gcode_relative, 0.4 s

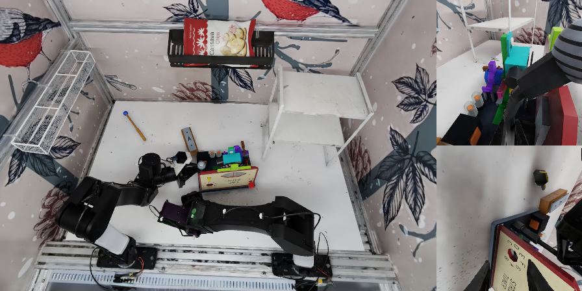R 191 75 107, 69 8 -72, 68 26 68, 38. L 303 71 133, 38 -90 -19, -92 -39 -1, 9. Camera -108 -19 932, 54 2 -84, 4 -100 0

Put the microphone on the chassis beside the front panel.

T1 G91 G1 X0.0 Y0.0 Z0.0 A0.0 B0.0 C0.0 S38.8
T2 G91 G1 X-1.0 Y-0.8 Z-0.7 A0.2 B0.0 C0.0 S27.4
